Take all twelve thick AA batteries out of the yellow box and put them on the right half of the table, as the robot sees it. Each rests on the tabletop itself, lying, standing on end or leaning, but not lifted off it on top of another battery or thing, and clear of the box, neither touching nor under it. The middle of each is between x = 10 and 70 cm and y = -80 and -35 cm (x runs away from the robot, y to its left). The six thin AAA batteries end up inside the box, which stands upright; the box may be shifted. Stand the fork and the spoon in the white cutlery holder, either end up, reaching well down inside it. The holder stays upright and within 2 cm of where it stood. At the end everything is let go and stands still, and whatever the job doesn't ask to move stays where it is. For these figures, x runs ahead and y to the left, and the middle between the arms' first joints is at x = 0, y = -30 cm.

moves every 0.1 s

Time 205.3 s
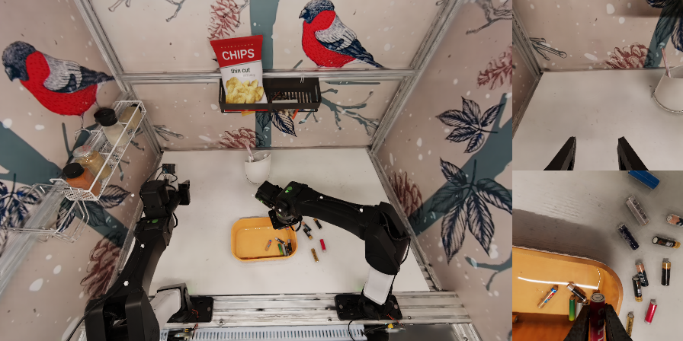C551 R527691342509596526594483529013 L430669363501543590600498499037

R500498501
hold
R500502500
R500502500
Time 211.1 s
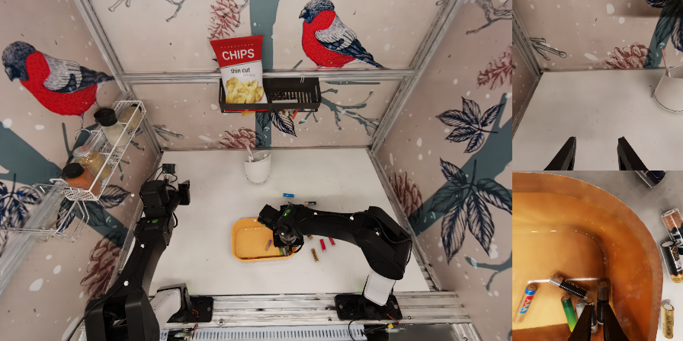C551 R530708329512597519599487506009 L430669363501543590600498499037

R504498500
R503500499
hold
hold
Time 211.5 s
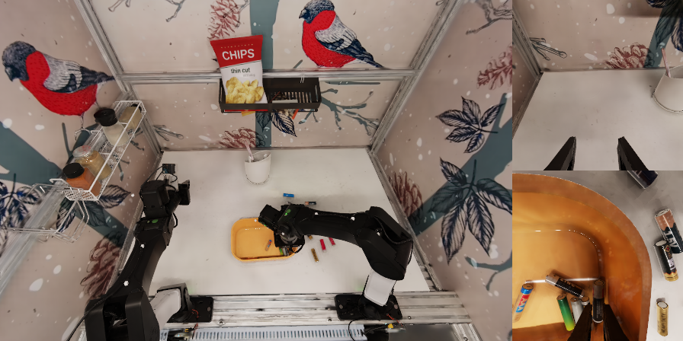C551 R531707329514597519599485506009 L430669363501543590600498499037

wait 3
R502503502
R504506503
R504506503
R501508502
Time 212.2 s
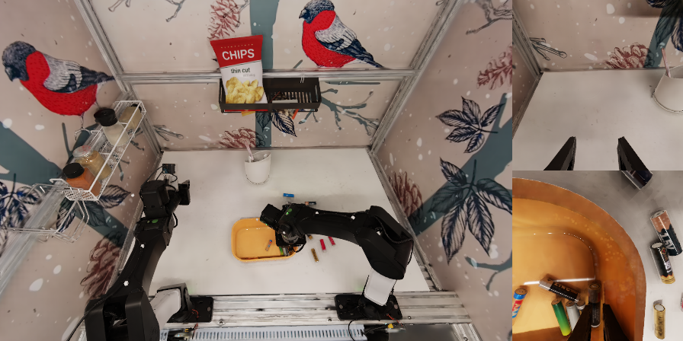C551 R532708329514597518599484506009 L430669363501543590600498499037

R498509502
R498510501
R498512501
R497513501
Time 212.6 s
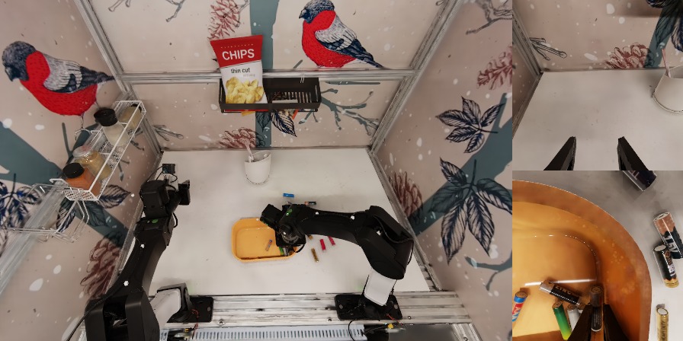C551 R532709330513597519599485506009 L430669363501543590600498499037

R498512501
R498511500
R499509500
R500509499
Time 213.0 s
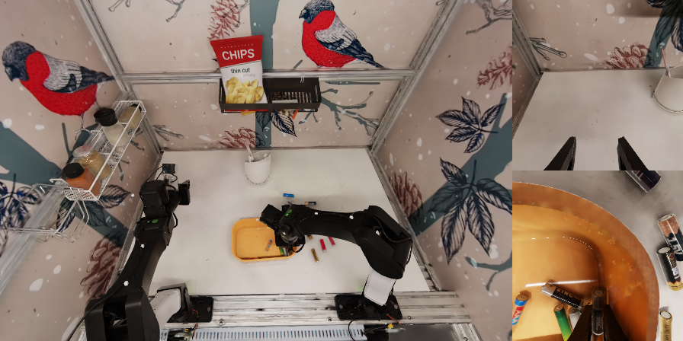C551 R532710330513597520599486506009 L430669363501543590600498499037

R500509499
R500509499
R500507499
R500506499
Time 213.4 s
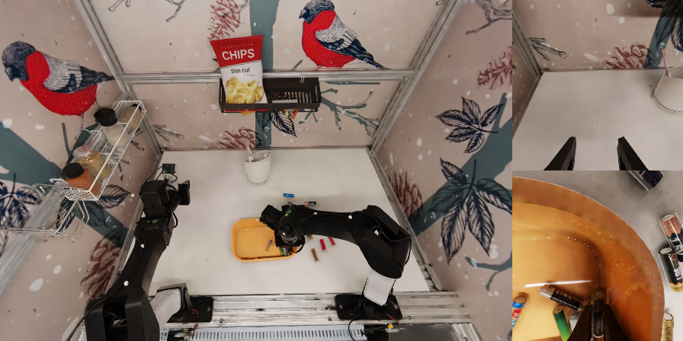C551 R532710330513597519599486506009 L430669363501543590600498499037

R500506499
R501505498
R501505498
R501505498
R501505498
R501505499
R501505499
R501505498
R501505498
R501505502
R500505505
R500505510
R499505514
R496505516
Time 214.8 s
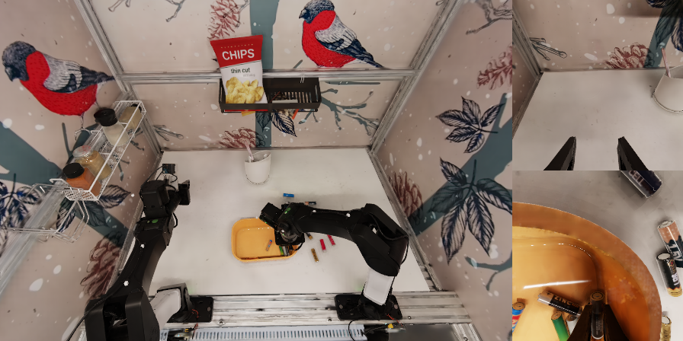C551 R532711332514597519599484506009 L430669363501543590600498499037

R493505516
R489505513
R486505512
R483504509
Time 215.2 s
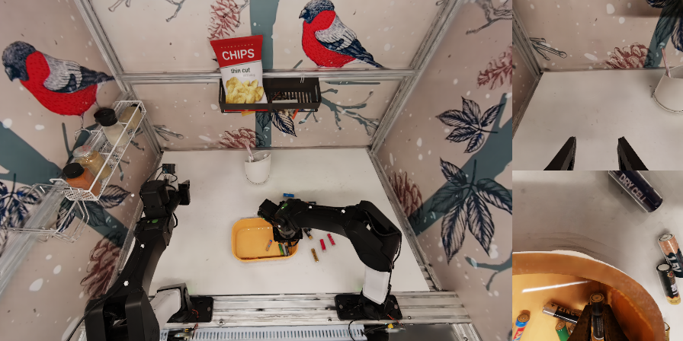C551 R531710335516597518598482507009 L430669363501543590600498499037

R480504507501501503500
R479505505501501504500
R480505503501501504500
R483505502501501504500
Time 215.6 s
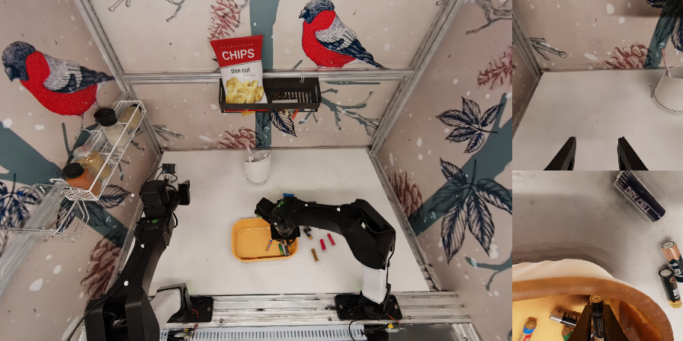C551 R530710336519597518598480506009 L430669363501543590600498499037

R484504501501501505500
R487500501500501505500
R491496502500501506500
R495490495500501506500
R499484488499501507500
R498486487499501507512
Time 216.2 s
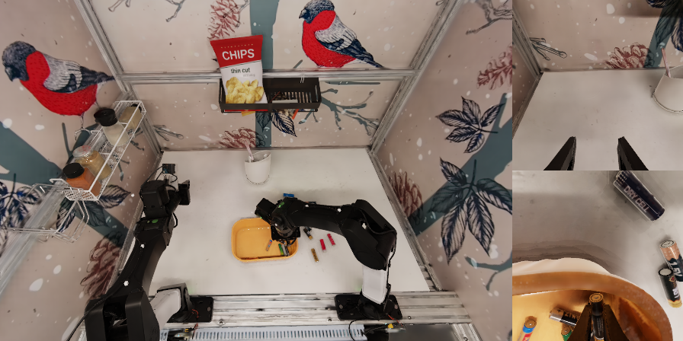C551 R530710336518597518598481506011 L430669363501543590600498499037

R497487490499501507512
R494488495500501506507
R493488497501501506500
R493486498501501506500
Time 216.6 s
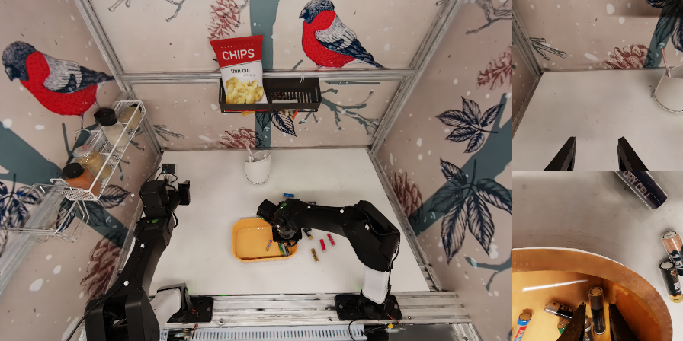C551 R530711334516597516598482507020 L430669363501543590600498499037

R494486499501501505500
R494486499501501505500
R495487499501501504500
R496491499501501503500
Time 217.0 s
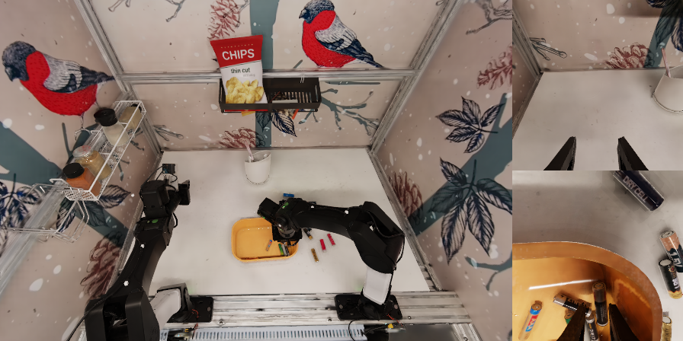C551 R529708334513598517599486506020 L430669363501543590600498499037

R498496499
R499499499
hold
hold
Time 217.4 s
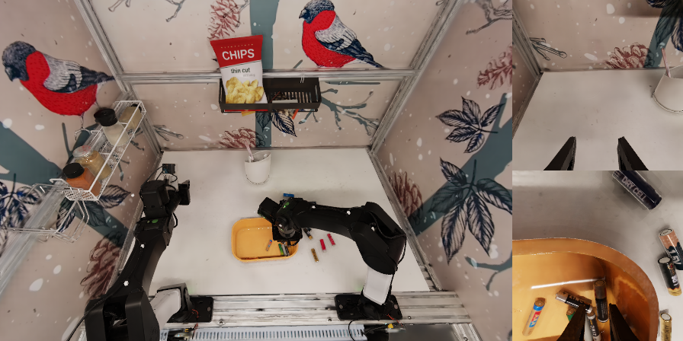C551 R529708334512598517599487505020 L430669363501543590600498499037

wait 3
R501502500500498498500
R502505500499495496500
R502507500499496496500
R502509501499496497500
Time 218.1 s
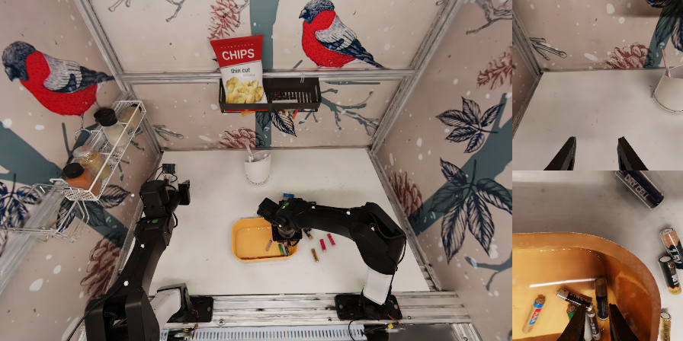C551 R529707333512598517599486507020 L430669363501543590600498499037

R503513502499497497500
R504516503499498497500
R504517503499498497500
R505519503499498497500
